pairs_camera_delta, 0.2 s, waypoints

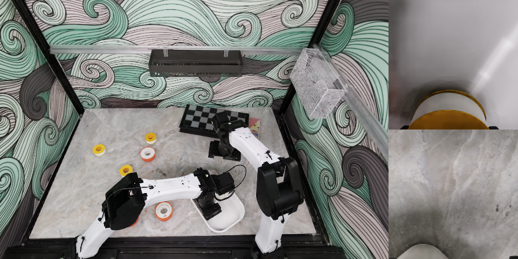R 125 116 911, 3 46 89, 99 12 -9, 80. L 53 318 858, 9 62 78, 51 65 -57, 57. Camera 888, 1 -64 -77

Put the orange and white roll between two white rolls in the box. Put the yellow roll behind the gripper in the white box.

R: position x=+0 y=+0 z=-1 rotation rx=+0.2 ry=-0.3 rz=+0.0 grip=+1 | L: position x=-3 y=+1 z=+5 rotation rx=+0.7 ry=-0.7 rz=+0.5 grip=+12
